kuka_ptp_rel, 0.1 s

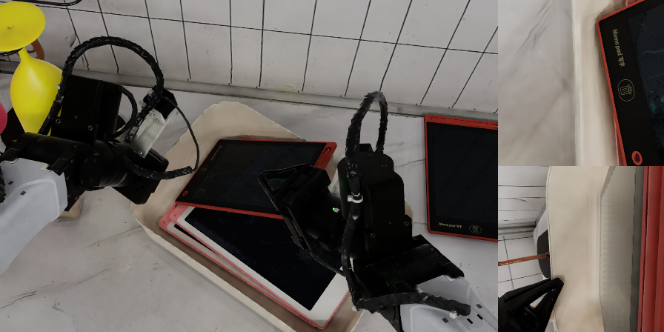R joints 28 122 88 2 -20 74, 497 28 127, 54 68 -50, -24 -44 -86, 45. L joints -7 126 101 -32 12 17, 541 207 76, 49 -29 -82, -48 -88 2, 3. Camera 160 24 766, 50 6 -86, 13 -99 1

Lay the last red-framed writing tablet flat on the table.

R: PTP_REL {A1 -0.02, A2 -0.01, A3 0.02, A4 -0.06, A5 0.00, A6 -0.02}
R: GRIP(43.9)
L: GRIP(0.0)
